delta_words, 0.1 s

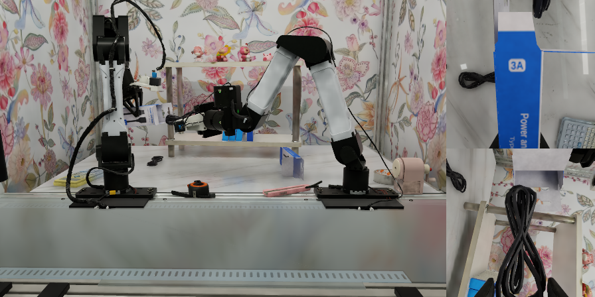R -85 155 1340, -52 4 85, -13 -99 -3, 44. L -281 145 1404, 32 95 1, -17 6 -98, 22. Camera 333, 0 19 98, 100 1 0

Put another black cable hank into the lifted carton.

R left 3 up 13 away 1 tipaway 1 tipleft 2 close 11 L right 0 tipaway 0 close 1
